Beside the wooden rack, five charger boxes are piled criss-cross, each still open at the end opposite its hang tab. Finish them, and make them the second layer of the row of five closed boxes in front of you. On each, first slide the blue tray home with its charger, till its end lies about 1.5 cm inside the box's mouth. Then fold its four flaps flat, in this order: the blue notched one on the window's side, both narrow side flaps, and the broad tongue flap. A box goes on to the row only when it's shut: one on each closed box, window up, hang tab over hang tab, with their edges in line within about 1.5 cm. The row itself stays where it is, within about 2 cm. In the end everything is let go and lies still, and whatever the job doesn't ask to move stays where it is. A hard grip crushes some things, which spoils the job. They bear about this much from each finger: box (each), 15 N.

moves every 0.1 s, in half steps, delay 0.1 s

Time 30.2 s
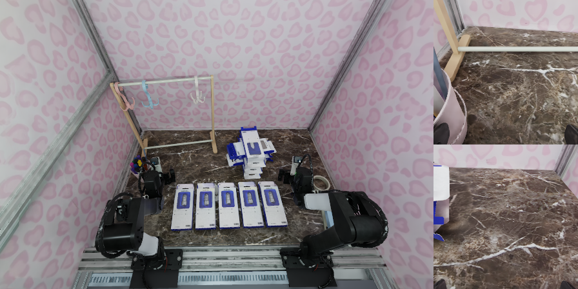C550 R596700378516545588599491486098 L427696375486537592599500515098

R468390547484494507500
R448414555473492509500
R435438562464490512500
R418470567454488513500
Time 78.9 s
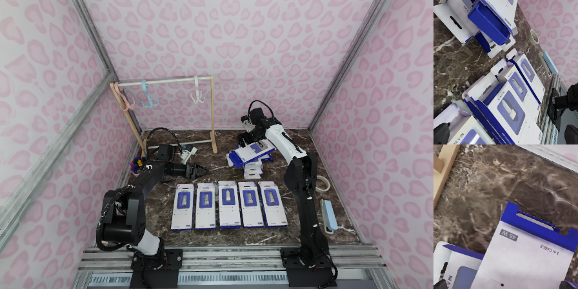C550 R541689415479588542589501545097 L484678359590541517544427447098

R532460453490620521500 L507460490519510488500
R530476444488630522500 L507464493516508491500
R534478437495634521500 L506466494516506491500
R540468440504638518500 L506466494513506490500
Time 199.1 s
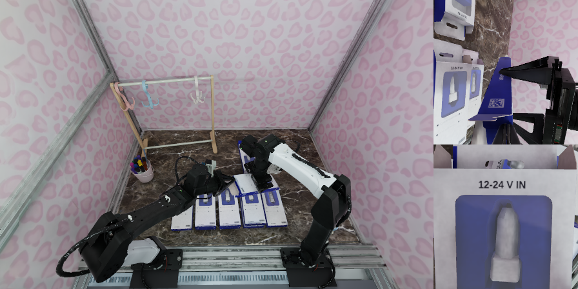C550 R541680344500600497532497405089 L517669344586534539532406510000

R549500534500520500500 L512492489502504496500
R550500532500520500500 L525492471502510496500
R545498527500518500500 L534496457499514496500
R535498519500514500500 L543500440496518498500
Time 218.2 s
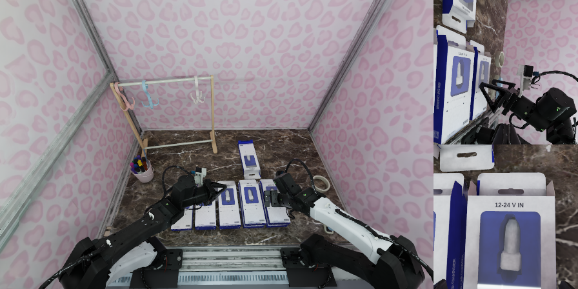C550 R566700336494589545600505503097 L508668335587527542526404510000

R448414634517498506500
R440434664513498502500
R440454675511498500500
R443478681511496500500
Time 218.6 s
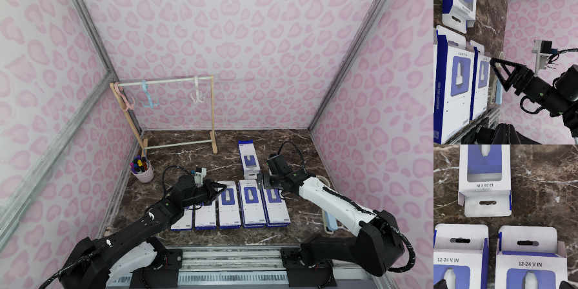C550 R558690356493587548600505505097 L508668335587527542526404510000

R446496681508496500500
R454518678508496500500
R458534677508496500500
R469546656508496500500
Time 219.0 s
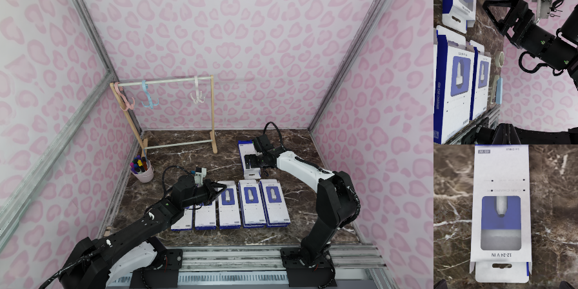C550 R549694384495587548600502507097 L508668335587527542526404510000

R478552639507498502500
R489536602507498502500
R494520575507500502500
R499500545506500503500
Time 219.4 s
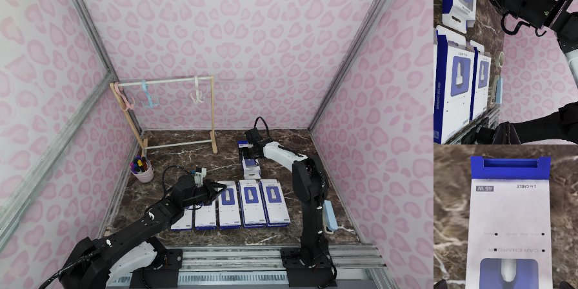C550 R545706402496588548600500508097 L508668335587527542526404510000

R501488533507502504500
R504486524507502504500
R505488520506502503500
R505488520506502503500
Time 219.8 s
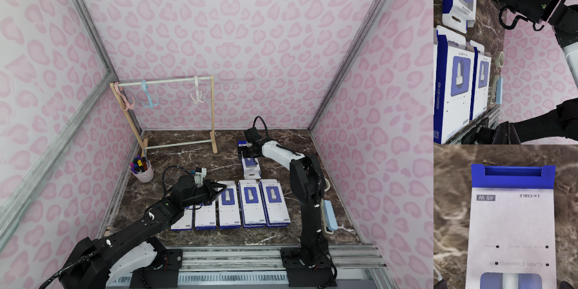C550 R544706405495587549600500509097 L508668335587527542526404510000

R505490520
R504490518
R502492514
R500498506
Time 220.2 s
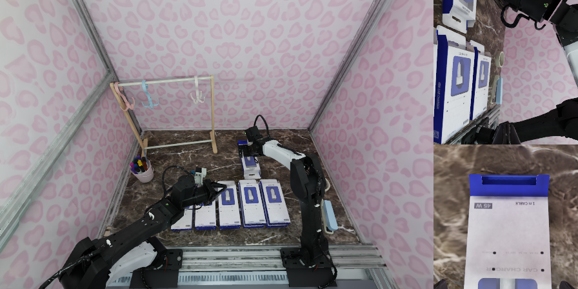C550 R545705407495586551600501508097 L508668335587527542526404510000

hold
R499504499
hold
hold
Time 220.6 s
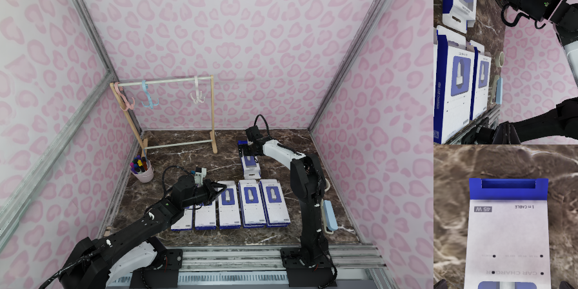C550 R545705407495586551600502508097 L508668335587527542526404510000

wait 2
R500504500
R501508499497500500500
R501516499
R504520499494502500500
R504518499
R504516499496502498500
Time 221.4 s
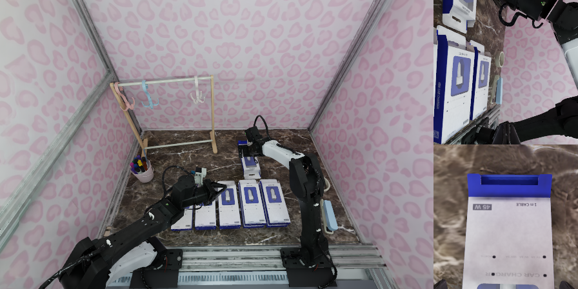C550 R545707407495587550600502508097 L508668335587527542526404510000

R506516497
R506514497496502498500
R506516497
R506520497494502497500
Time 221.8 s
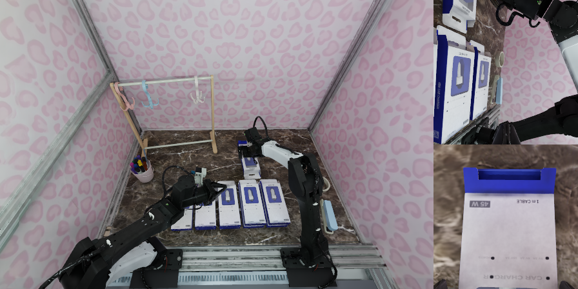C550 R545709407495587548600501508097 L508668335587528542526404510000

R506520497494502497500
R506518497494502497500
R507518493494502497500
R509522492493502498500
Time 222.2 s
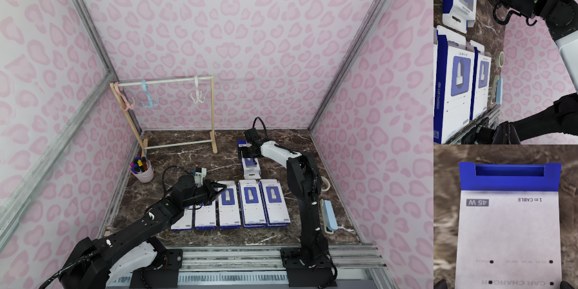C550 R545711407495588548600501508097 L508668335587528542526404510000

R507528490492502497500
R507534487492502497500
R507536487490502495500
R507540485489502497500
R507546485487502495500
R500500500500500500500
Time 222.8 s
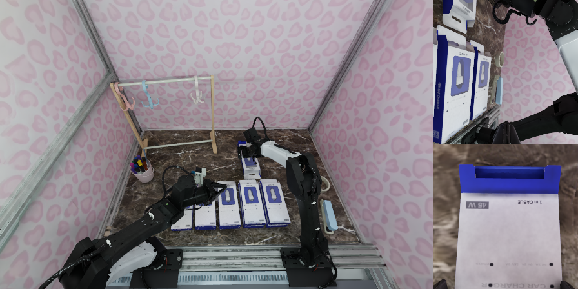C550 R545711408496588548600501508097 L508668335587528542526404510000

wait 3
R500494497
R499486499501500501500
R500472497504500502500
R502456496506500503500
R505452490506500503500
R507448485504502504500
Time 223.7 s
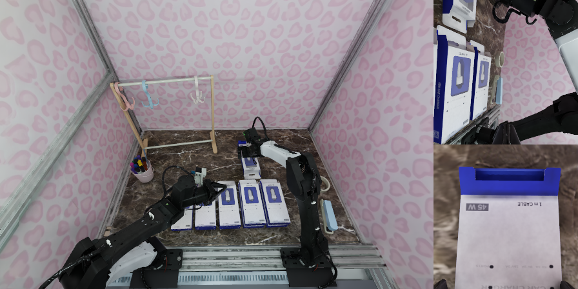C550 R545711408496587548600501508097 L508668335587528542526404510000

R509450486
R509460486
R509472486
R509478486
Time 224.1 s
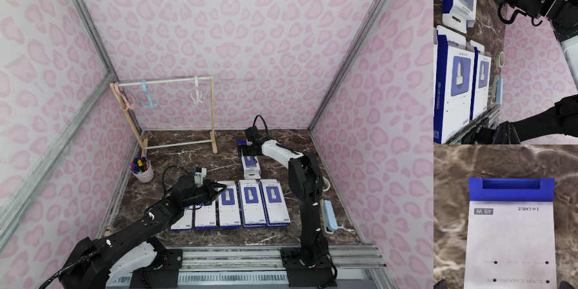C550 R544707408494586550600502508097 L508668335587528542526404510000

R510478488
R509480489
R506484494
R503494497
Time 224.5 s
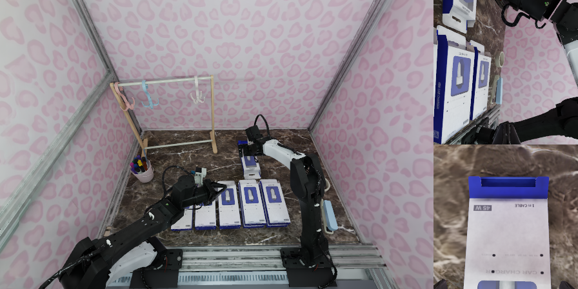C550 R545705407494586550600502508097 L508668335587528542526404510000

hold
R501506499
R500504500
R500504500
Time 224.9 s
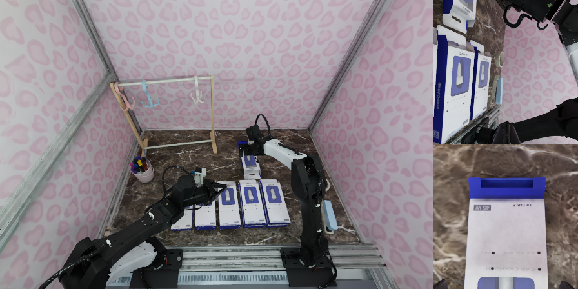C550 R546704407494586550600502507097 L508668335587528542526404510000

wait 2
R500508500
R500514500
R500518500499498499500
R500518503499498499500
R497516506
R498522504497500497500
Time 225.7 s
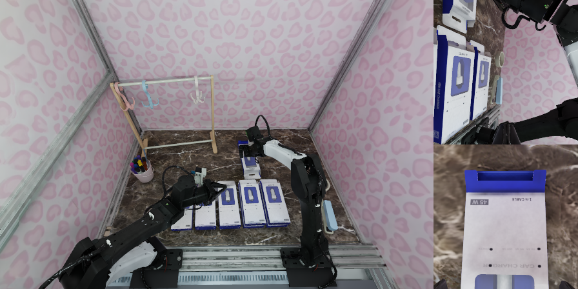C550 R546705406495587549600502507097 L508668335587528542526404510000

R498528504
R498532504
R500538503494498497500
R500544503493498496500
R499548501493498496500
R500548500493498496500
R500546500493500496500
R500544500493498496500
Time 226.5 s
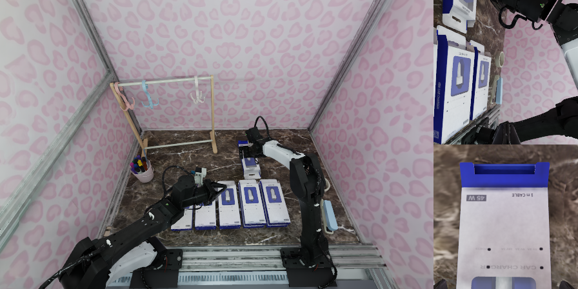C550 R546708405495588547600501507097 L508668335587528542526404510000

R500550500493498496500
R500550500493498496500
R499548499493498496500
R499548499493498496500
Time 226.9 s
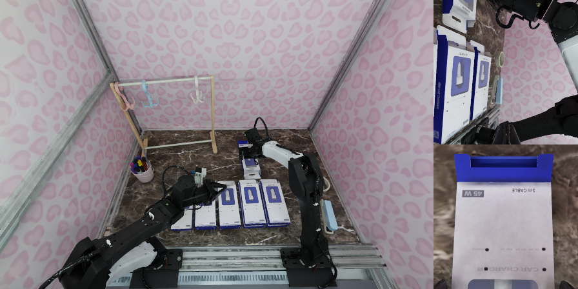C550 R546710405496589546600501507097 L508668335587528542526404510000

R499548499493498496500
R499544499493498496500
R497538500494498497500
R497534500
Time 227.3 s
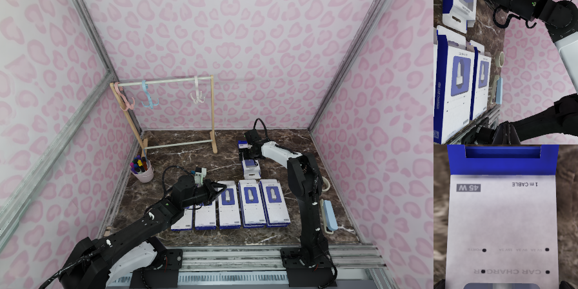C550 R546713405497590544600500507097 L508668335587528542526404510000

R497530500
R496530501
R497530500
R497528500
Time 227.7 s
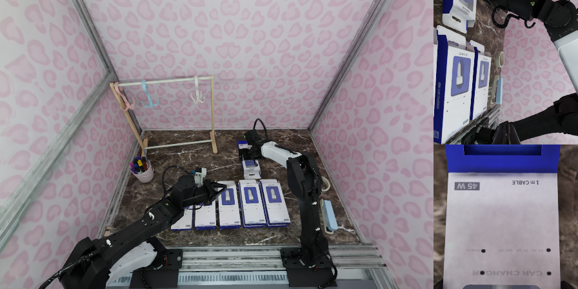C550 R547714404497590543600500507097 L508668335587528542526404510000

R497514503
R497502503
R496496504
R497496503
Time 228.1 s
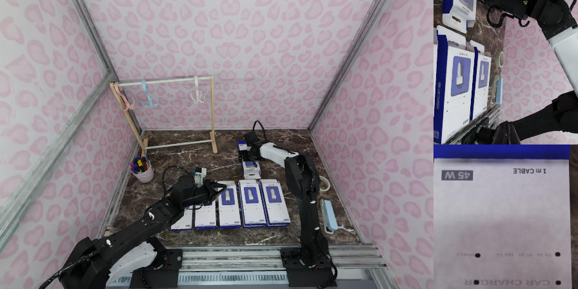C550 R547717404498591542600499507097 L508668335587528542526404510000

R497496503
R499496501
R499496501
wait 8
R500498503500500500495
R501498501500500500495
R500500500500500500494
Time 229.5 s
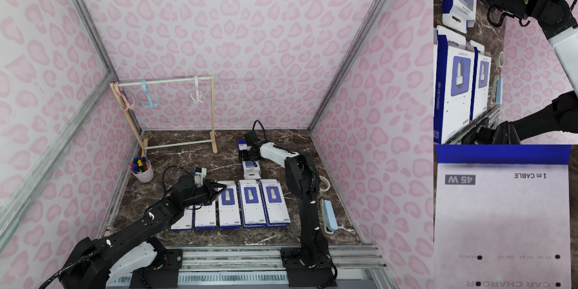C550 R546716405497590543600499508094 L508668335587528542526404510000

R500504497499500499494
R500504497499500499495
R503504497
R503504497
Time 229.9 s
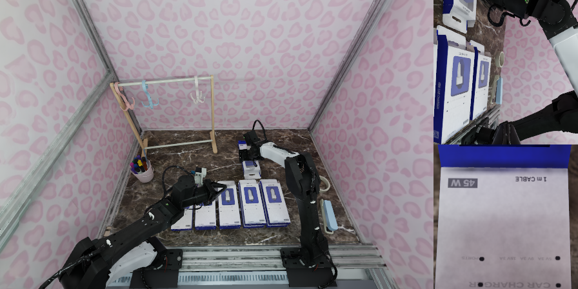C550 R546716405497590543600499508089 L508668335587528542526404510000

R503504497
R501496499500502500500 L500500497
R501490499
R500470503506500503500 L503500500508506506500
R498450504510500505500 L507500502515512510500
R497422503513496505500 L511498517529524519500
R493396501515492507500 L515496530540534525500
R488372484512472510500 L514496544553546530500
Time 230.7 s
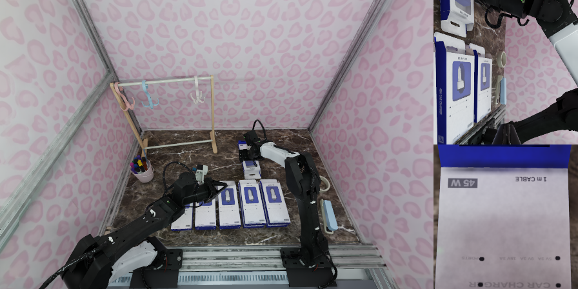C550 R546715405497590543600499508089 L509668338587529540531405501000

R482364467510452510500 L513496548561554530500
R478374430504420513500 L507498554566556526500
R480394400498396513500 L501500554566558523500
R482422365500378517500 L496502551559554516500
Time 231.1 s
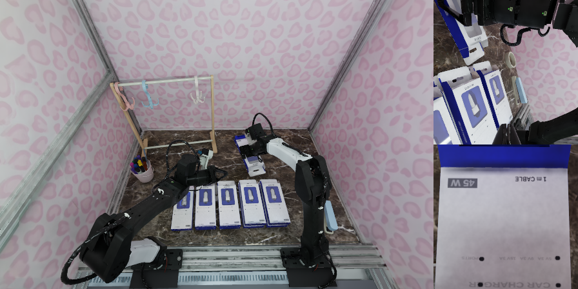C550 R544700402486588545596502526089 L509666349589532532541413473000

R479440344505366523500 L492502546553548510500
R473446330515364530500 L492506529538538505500
R469436331526366542500 L494506514527528502500
R470432346534384548500 L499506499514518500500
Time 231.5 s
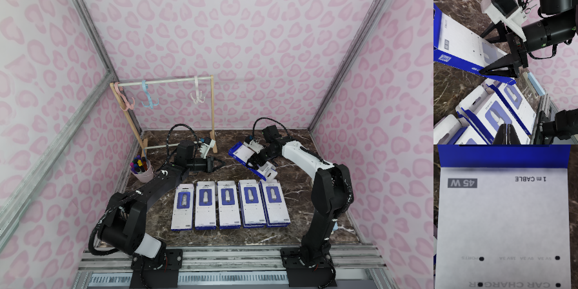C550 R544691382458587526566509575089 L508666361592531523539427444000

R474432359537400551500 L502504490507512499500
R479446393529428542500 L502504490501508499500
R482458420522450535500 L503506492499506499500
R487470452512472524500 L502506493499506499500
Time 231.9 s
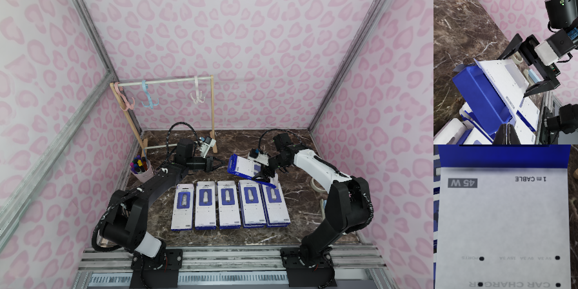C550 R542684362433573509518504598089 L507666362593530520536431437000

R492480466505486517500 L502506493499506499500
R494480476501492513500 L502506493
R495480480500496511500 L502506496
R495480480500496511500 L500504497
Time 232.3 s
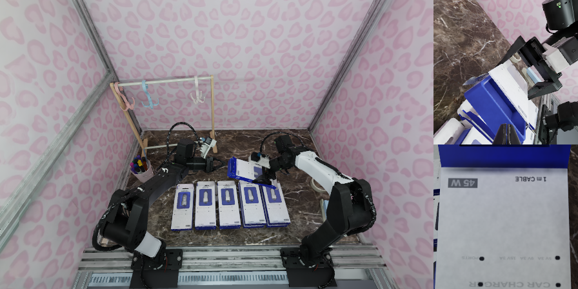C550 R541684359429570507510501599089 L508666361594530519535431436000

R495480480500498511500 L499504499
R498482483498498510500
R497488489498498507500
R499496496
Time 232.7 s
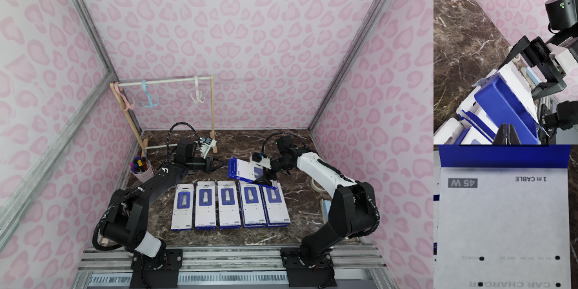C550 R541681357426567506509501600089 L508666361594529518534431436000

hold
hold
hold
R500504500
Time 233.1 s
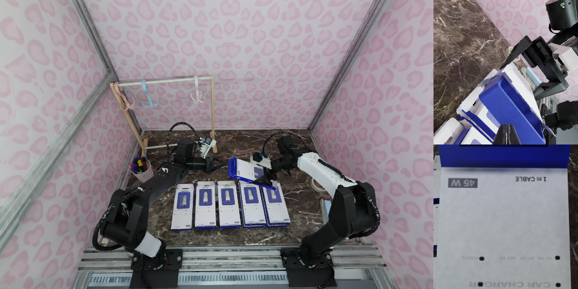C550 R541681357425566505508501600089 L508666361594529518534431436000

R501504501
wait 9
R499502499 L503502497459488495500
R496502498 L506504494420478488500
R492504494499498499500 L509506489383468481500
R487502493499496499500 L512506486365464479500
R483502488499494499500 L515510481401476489500
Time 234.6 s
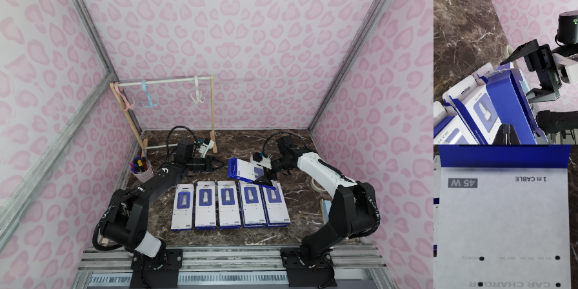C550 R541681357425566505508501600089 L507667360594531517535412468000

R476502484499492499500 L518514475442492497500
R471502481499490499500 L519514471472502502500
R469502479500490500500 L519514471483506505500
R469502479500490500500 L518514469486508505500
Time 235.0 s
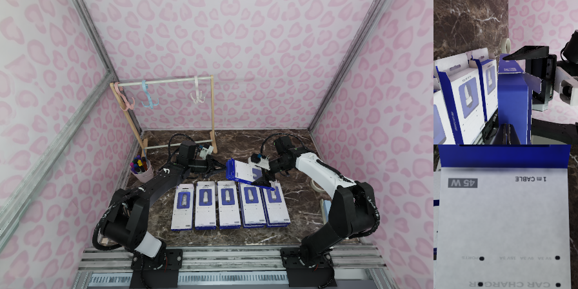C550 R538681355425566503505502600089 L509669357593534513534406498000

R469502479500488500500 L519514468487508507500
R469500479501488499500 L518512469491508505500
R469500479501488499500 L518510472491508505500
R475500482501490499500 L515506478496508504500
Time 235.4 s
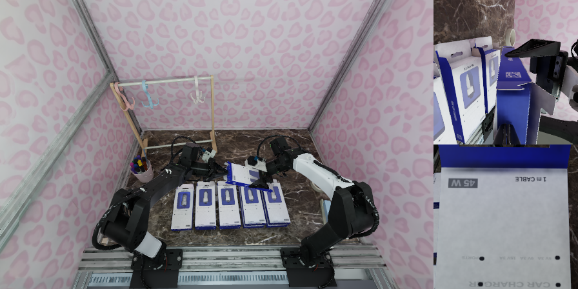C550 R535681352425567499500502600089 L511672353593537507537407503000

R478500485501492499500 L515504481497506503500
R482500490 L512500486
R486500491 L512498489
R489500494 L510498493
